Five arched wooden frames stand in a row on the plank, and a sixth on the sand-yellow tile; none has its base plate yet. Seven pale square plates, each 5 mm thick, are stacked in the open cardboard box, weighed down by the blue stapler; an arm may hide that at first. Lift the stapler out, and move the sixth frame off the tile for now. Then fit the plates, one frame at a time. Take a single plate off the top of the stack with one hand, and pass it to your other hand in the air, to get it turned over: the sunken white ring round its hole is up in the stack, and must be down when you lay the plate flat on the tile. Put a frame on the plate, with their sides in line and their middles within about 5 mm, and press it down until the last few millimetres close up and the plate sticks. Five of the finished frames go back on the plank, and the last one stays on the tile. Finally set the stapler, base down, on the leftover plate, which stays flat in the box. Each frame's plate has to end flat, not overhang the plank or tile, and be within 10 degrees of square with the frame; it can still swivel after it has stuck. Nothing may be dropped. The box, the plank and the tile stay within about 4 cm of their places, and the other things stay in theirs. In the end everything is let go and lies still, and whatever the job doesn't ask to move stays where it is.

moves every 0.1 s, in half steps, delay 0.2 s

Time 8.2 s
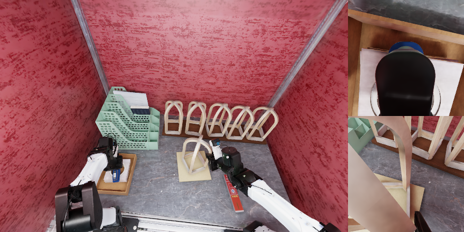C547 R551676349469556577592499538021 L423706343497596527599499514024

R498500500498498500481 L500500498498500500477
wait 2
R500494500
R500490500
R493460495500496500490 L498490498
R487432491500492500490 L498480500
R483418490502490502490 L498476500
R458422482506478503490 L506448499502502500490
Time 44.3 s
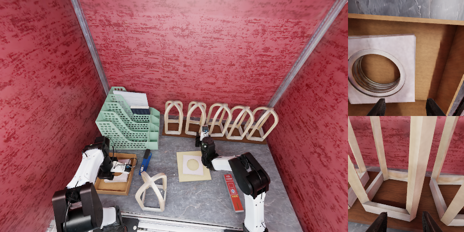C547 R550693398497520598600496504039 L423700328500600500500500400045

R505486506511506505500
R502486504508504503500
R502488504506502503500
R500494502
hold
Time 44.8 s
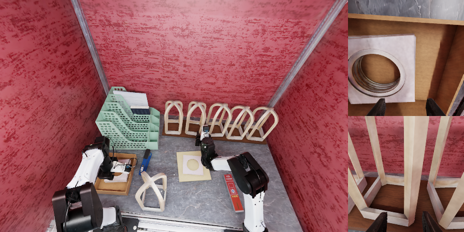C547 R551692398500516599600498500039 L423700328500600500500500400045

hold
R500504498
R500504498
hold
R500504498
hold
hold
R500504498
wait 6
R506508518500508500500
R507512531500514500500
R508514541500518500500
R512510539500520500500
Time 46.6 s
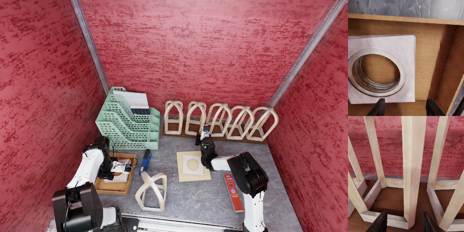C547 R551691399501514599600499499039 L423700328500600500500500400045

R515506533500518500500
R515504527500516500500
R512504523500516500500
R512506523498516498500
R512506523498514498500
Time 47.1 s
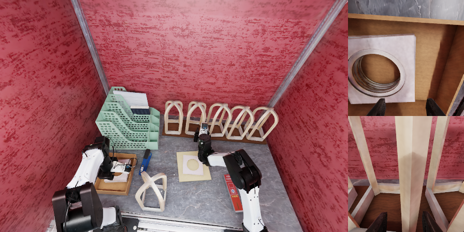C547 R552693406508514599600499492039 L423700328500600500500500400045

R512506521500514498500
R509506515500512500500
R509506511500510500500
R507504505500506500500
R505500506
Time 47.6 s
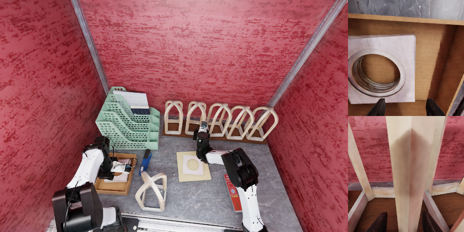C547 R553693409515514598599498485039 L423700328500600500500500400045

R505498506
R505498506
R504500504
R504500502
hold
hold
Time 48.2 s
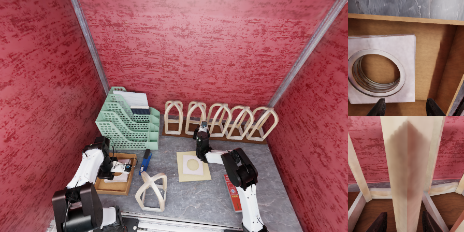C547 R553694410516514598599498484039 L423700328500600500500500400045

hold
hold
R500500502500500500461
R500500502500500500461
R500500500500500500481
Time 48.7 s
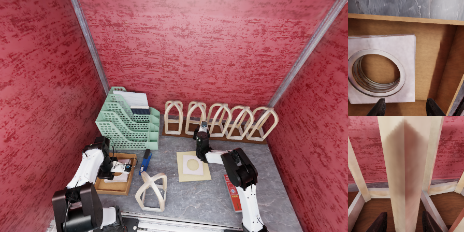C547 R554694410517514598599498483030 L423700328500600500500500400045

R500500500500500500481
R500500500500500500481
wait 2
R500490498
R502482496500496500490
R502452474500492500490
R501422450500486502490
R499420424500486502490
R492422412504488504490
R484426413511490505490
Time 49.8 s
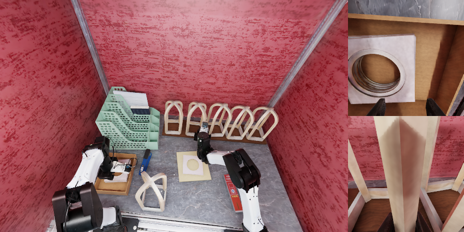C547 R555692406515518597599497485021 L423700328500600500500500400045

R477430410515492507490
R479426410517494508490
R485424409519496510490
R490424411521498512490
R492422410521500512490
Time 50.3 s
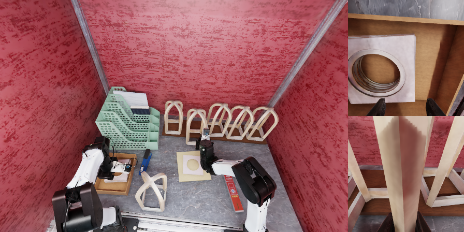C547 R552691388510523597599494491021 L423700328500600500500500400045

R494422412521500514490
R496422412524502516490
R500426412524504516490
R502432413522504516490
R502436413522504516490
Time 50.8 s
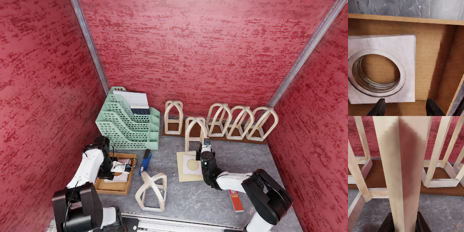C547 R550688369507523597600492495021 L423700328500600500500500400045

R502438411520506518490
R500444412520506516490
R496456418516508517490
R497470428513508515490
R500480440511510513490
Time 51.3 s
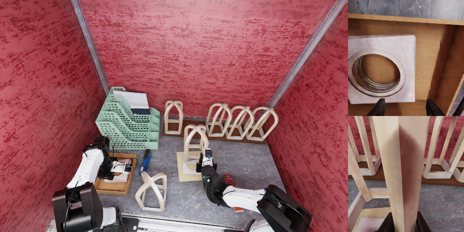C547 R547684352504519598600494497021 L423700328500600500500500400045

R508482453509510511490
R515486468509510513490
R518490480511508513490
R517492486511508513490
R513490489511506515490
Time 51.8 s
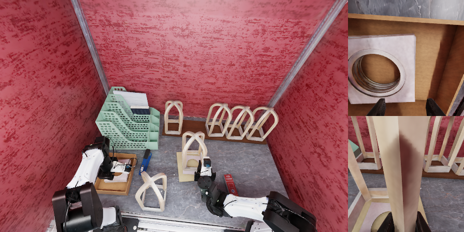C547 R544686342504518598600494497021 L423700328500600500500500400045

R507490493511504515490
R507488493511504515490
R507492493511504515490
R508492495511504515490
R508490495511504515490
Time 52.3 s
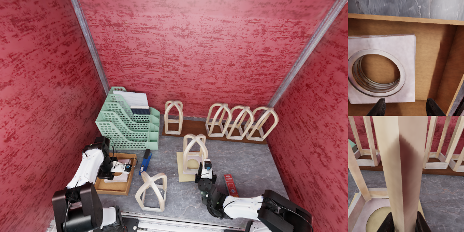C547 R545689341506518598600493495021 L423700328500600500500500400045

R506484495511504515490
R506478495511504515490
R506476495509504515490
R506478495509502513490
R505478493509502513490
